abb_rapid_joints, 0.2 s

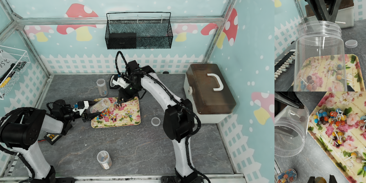R joints 29 119 114 -69 -34 -10, 358 -5 190, -6 60 -80, 66 -58 -48, 13. L joints -6 107 33 68 66 21, 348 118 140, 32 -95 -5, -92 -30 -27, 55. Camera -123 -80 864, 63 -2 -78, -2 -100 1
T_ROB_R: MoveAbsJ [29.0,119.0,114.2,-69.1,-33.9,-9.9], vmax, fine, tool0;
T_ROB_R: g_MoveTo 13.3;
T_ROB_L: MoveAbsJ [-5.8,107.1,32.8,68.1,65.9,21.2], vmax, fine, tool0;
T_ROB_L: g_MoveTo 55.3;

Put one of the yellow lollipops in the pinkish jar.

T_ROB_R: MoveAbsJ [28.5,119.0,117.6,-68.4,-47.6,-12.7], vmax, fine, tool0;
T_ROB_R: g_MoveTo 5.8;
T_ROB_L: g_MoveTo 14.7;
